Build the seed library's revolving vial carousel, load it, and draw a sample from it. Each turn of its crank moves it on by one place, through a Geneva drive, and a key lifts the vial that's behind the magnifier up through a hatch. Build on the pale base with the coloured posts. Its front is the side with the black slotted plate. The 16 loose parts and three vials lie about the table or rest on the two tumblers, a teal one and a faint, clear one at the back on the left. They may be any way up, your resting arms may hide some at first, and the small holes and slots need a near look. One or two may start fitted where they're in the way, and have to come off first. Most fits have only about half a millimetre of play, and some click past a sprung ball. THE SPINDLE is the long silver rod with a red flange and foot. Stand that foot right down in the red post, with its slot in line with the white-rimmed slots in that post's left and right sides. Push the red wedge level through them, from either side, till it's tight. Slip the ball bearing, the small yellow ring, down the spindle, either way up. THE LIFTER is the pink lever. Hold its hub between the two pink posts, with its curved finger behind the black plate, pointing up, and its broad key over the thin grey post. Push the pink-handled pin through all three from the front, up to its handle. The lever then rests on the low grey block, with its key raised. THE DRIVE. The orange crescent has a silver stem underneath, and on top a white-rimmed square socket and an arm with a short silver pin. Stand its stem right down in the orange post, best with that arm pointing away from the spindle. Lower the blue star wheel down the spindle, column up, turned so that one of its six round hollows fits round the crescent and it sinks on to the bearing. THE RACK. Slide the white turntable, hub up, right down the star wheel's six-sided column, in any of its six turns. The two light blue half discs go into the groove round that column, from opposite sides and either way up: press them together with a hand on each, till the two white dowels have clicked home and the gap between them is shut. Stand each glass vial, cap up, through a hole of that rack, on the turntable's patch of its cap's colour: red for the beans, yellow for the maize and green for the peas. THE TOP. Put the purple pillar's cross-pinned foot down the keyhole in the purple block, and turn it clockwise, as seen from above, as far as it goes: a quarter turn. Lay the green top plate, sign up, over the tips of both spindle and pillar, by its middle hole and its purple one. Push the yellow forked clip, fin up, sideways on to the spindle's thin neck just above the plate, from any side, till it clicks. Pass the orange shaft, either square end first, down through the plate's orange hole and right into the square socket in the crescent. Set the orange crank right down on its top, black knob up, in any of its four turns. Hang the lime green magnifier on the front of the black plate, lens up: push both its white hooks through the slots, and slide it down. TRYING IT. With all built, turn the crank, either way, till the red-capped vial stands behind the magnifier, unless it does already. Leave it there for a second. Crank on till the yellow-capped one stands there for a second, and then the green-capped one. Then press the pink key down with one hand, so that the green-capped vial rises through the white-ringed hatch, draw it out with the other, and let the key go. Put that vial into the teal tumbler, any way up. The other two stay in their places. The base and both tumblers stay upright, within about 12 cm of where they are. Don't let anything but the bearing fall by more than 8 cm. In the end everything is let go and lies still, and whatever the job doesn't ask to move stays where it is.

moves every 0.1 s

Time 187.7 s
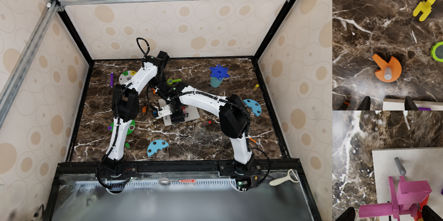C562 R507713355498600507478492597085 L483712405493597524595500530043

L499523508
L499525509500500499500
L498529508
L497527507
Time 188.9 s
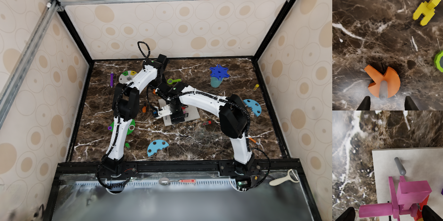C562 R507713355498600507478492597085 L483720409495596527595497530043

L496522503497500502500
L496519503
L496517503
L496517503
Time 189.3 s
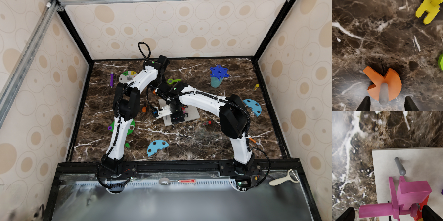C562 R507713355498600507478492597085 L483722408494597525596498530043

L497514503
L498507503
L500499503
L501495504
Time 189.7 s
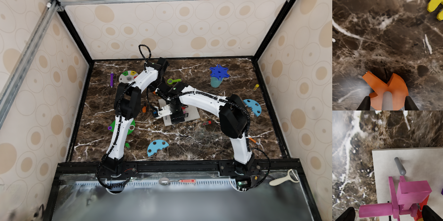C562 R507713355498600507478492597085 L482726408493597523595500530043

L501495503
L500496502
L500498500
L499498500
L499498500
hold
L500498500
L500498500
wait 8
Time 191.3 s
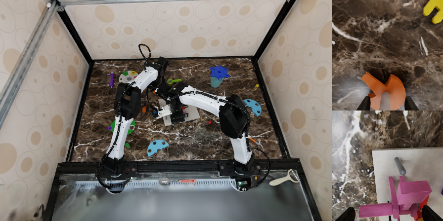C562 R507713355498600507478492597085 L482725409494597524596499530043

L500499500500500500460
L499499500500500500460
L499499499500500500480
L499499499500500500490
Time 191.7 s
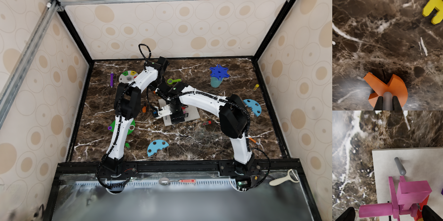C562 R507713355498600507478492597085 L482725409494597524596499530011

L499499499500500500490
L499499499500500500490
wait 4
R500491499502500502500
R500482499503500504500
R501467499502500502500
R500451500501501501500
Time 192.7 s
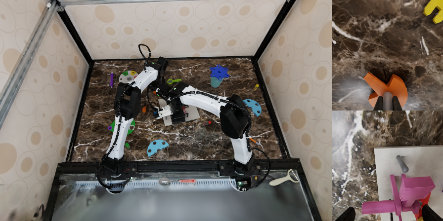C562 R507711355498600507478493597085 L482725409494597524595499530011

R499455501
R501465501500508505500
R506480498497515507500
R505480499496521512500
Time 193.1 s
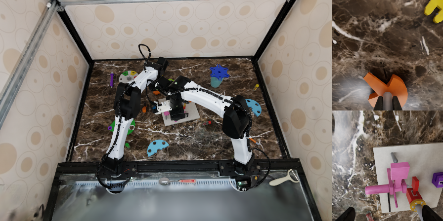C562 R507703355496600506484493598085 L482725409494597524595499530011

R504476501497524516500
R502475503497525518500
R497475505498526519500
R494476506497525520500
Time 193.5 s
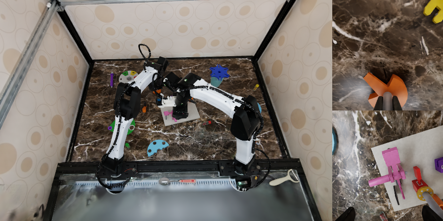C562 R510699355485599504509497600085 L482725409494597524596499530011

R493477507497525520500
R493476507496525521500 L501488501
R493474508496525521500 L501475501
R492473508495525522500 L507468505503499493490
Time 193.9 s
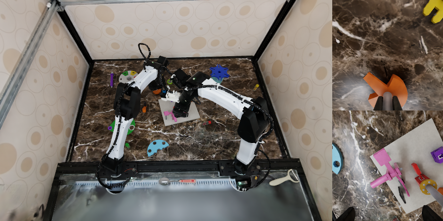C562 R510696356472596504532505594085 L482722409494597524596499530011

R492472509495525522500 L513465508507498487490
R492472509494524522500 L519471509508497481490
R492472509494523523500 L525477512509496477490
R492471509494523523495 L530482515510496474490
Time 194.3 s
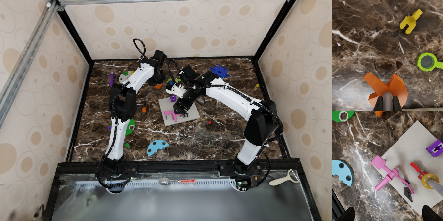C562 R511692357461592505550517585085 L485713411504595532594485531011

R492470509493522523495 L532485516510496472490
R491468510493522524500 L533482517511496471490
R491468511493521524500 L533475519513496470490
R492468510492520525500 L533470518515496470490
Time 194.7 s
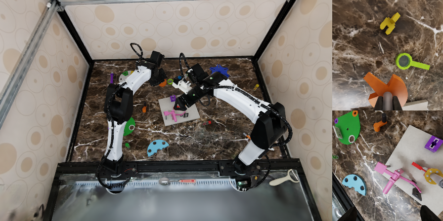C562 R512688359446584506565536567081 L491709413525588541585460533011

R491466511492520525500 L532466517515496469490
R491465511491519525500 L532461514515500469490
R491463511491518525500 L532456513515503469490
R492463511491517526500 L530452507515506469490
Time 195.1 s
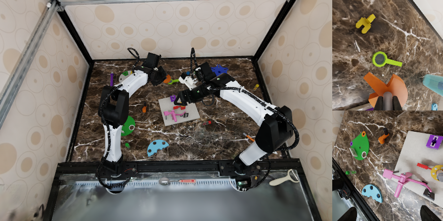C562 R512683361434575509569555546081 L496702414544575550572438530011

R493463510490516526500 L529448502515508469490
R494461510490515526500 L528445497515510469490
R494460511490514526500 L527442495516511469490
R494459511489513526500 L525442492516512469490
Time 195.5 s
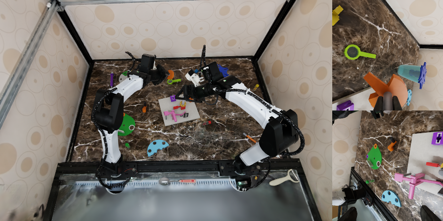C562 R513678363424563511564573524081 L500691411562556554556419519011

R495458510489512527500 L524443489516512470490
R495457510488511527495 L522443487516512470490
R496456509488510527495 L520443484517512470490
R496454510488508526500 L517442478517514471490
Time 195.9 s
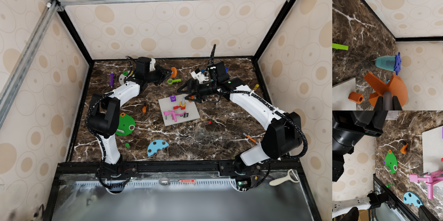C562 R514673366414550513550586500076 L504681406577534554536407509011

R497454509488507526500 L515439473518516472490
R497460507494504520500 L512448480516514479490
R498462504495502519500 L510449476516515482490
R498461504495501519500 L507452469516516485490
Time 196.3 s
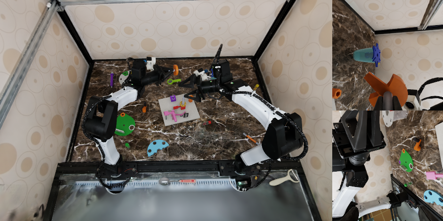C562 R514668368408538513536592483076 L505671399586514549518402497011

R500462505495501518500 L505458465515516487490
R501461505494500518500 L504459461516517487490
R501460504494500518500 L503461459516518487490
R501462504494499517500 L501465458515517488490
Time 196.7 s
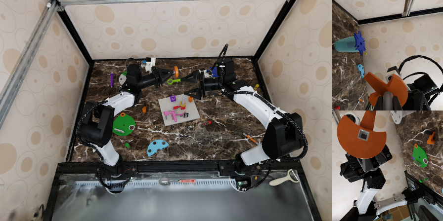C562 R515662370404527512522592469076 L504663388592501539507401486011

R500468502497499513500 L501472469513514491490
R500469502498498512500 L501473472512512492490
R501471502498498511500 L501477475511511493490
R502473502498498510500 L500481475510511493490
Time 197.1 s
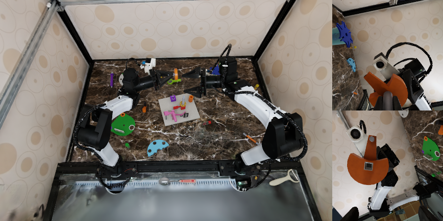C562 R515658371402520510514590460076 L504657381595492530499402479011

R501476503499498509500 L500482477509510494490
R500478502500498508500 L500484480509509495490
R500481502502498507500 L501486485508507496490
R500483503503498506495 L501488487507506496490
